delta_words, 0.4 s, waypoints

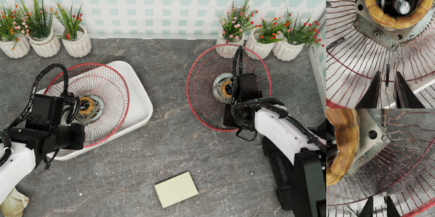R 246 843 370, 7 94 33, 99 -2 -15, 19. L -222 787 294, 17 90 40, 98 -14 -12, 17. Camera 867, 2 90 43, 100 -2 0

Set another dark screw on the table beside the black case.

R right 6 down 3 away 1 cw 1 close 4 L down 4 near 3 tipnear 1 close 2
